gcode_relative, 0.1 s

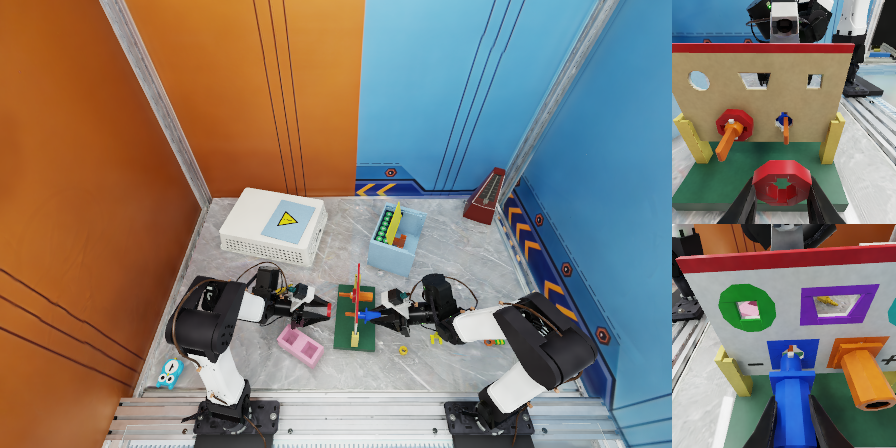R 225 -42 87, 6 95 -31, 100 -7 -2, 24. L 239 93 89, -7 -99 -13, -100 7 0, 37. Camera -127 61 900, 64 0 -77, 0 -100 0

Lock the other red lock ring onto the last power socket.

T1 G91 G1 X0.0 Y0.0 Z0.0 A0.0 B0.0 C0.0 S0.1
T2 G91 G1 X0.0 Y0.0 Z0.0 A0.0 B0.0 C0.0 S0.0
